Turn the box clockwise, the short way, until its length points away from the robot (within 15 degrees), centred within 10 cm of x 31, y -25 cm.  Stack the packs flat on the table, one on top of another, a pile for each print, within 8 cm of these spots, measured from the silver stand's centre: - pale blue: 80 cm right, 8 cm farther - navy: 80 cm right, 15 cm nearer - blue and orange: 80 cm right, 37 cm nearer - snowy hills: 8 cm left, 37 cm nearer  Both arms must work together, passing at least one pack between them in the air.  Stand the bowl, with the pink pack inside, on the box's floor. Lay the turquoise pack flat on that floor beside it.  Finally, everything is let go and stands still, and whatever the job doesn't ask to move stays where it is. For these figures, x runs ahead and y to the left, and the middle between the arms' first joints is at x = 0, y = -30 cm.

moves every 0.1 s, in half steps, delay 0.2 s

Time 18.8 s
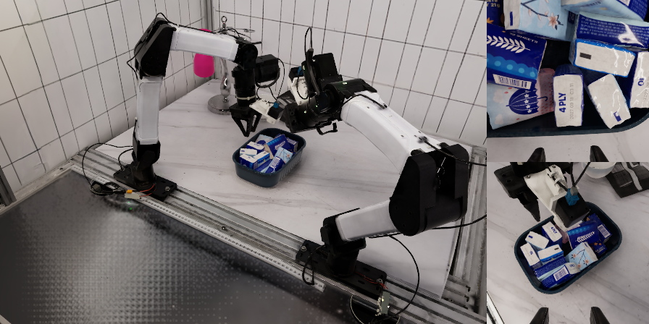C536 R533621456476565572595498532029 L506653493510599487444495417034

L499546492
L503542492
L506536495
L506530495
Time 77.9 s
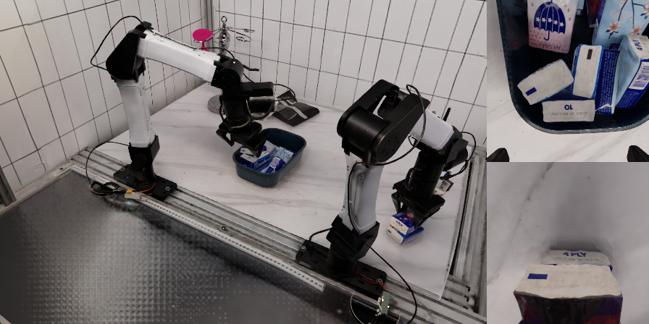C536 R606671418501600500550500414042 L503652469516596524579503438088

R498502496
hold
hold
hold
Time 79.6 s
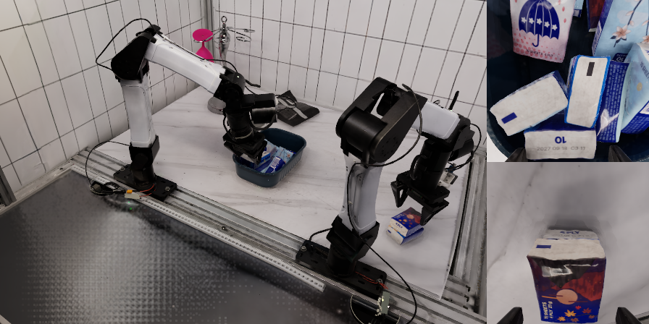C536 R605662417497600497550498413067 L506661471518595524580500440061

R508466506505500494500 L494522508
R508474506505500494500 L492518507
R505478506505500494500 L492514507
R507480508506500492500 L491514506
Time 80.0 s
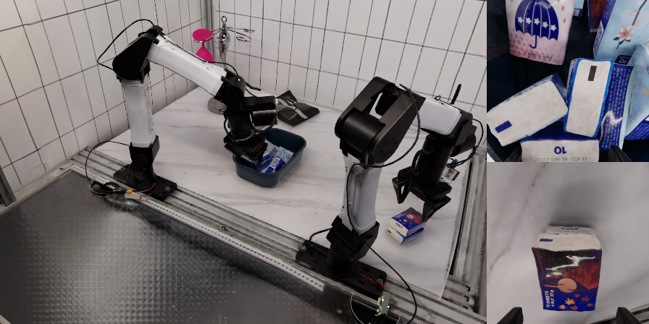C536 R605660417497600497550499413067 L507663471518595524580500440061

R510480507506500492500 L491514506
R510480507506500492500 L491514506
R510482507505500494500 L492512504
R505488506 L494506501
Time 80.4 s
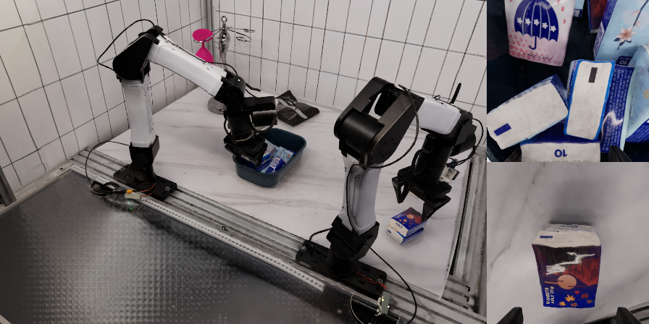C536 R605659417498600497550499413067 L506664471517595524580501440061

R502496504 L497504500
hold
hold
hold
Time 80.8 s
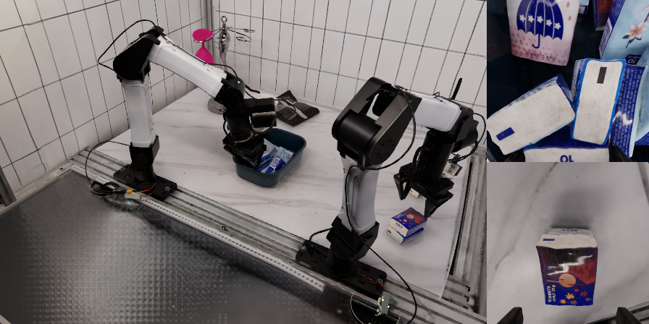C536 R606657418500600499550499413067 L506665472517595525580502439061

hold
L500500497499500502475
L500500497499500502475
L500500497499500502486
L498500499499500502494
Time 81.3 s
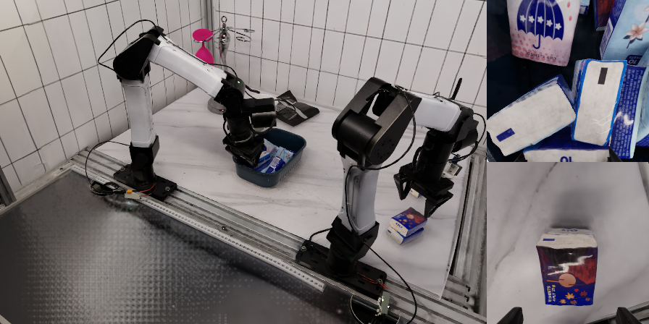C536 R606657418500600499550499413067 L506665472517596525580502439045

L500498497500500500494
L500498497500500500494
L498498499500500500504
hold
L498478499
L498456499
L498418499
L501388498
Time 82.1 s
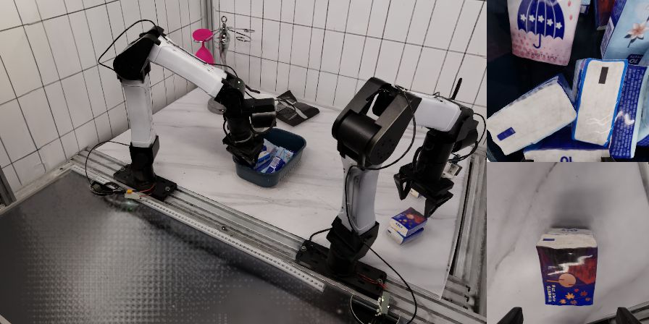C536 R606657418500600499549499413067 L505664472516596524580502439041

L500372500
L492370501
L486410502
L480450503
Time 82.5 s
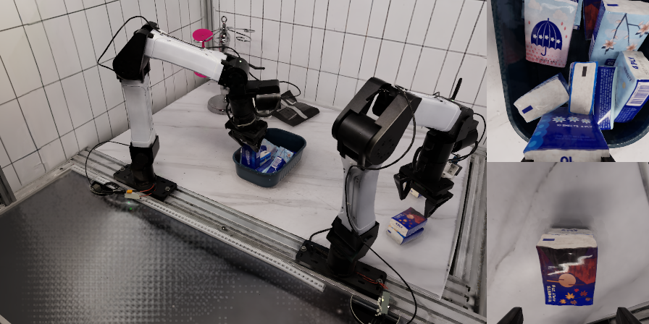C536 R606657418500600499549499413067 L508650472516596524580502439041

L479482501
L487486500
L496486499
L500484500
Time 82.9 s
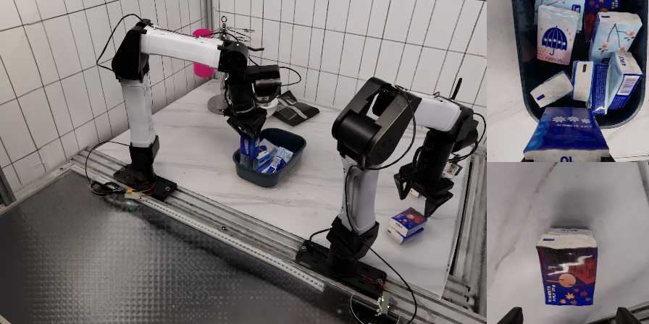C536 R606657418500600499549499413067 L506643472514596524580503440041

L500484500499500494500
L503486500
L503490500
L503494500
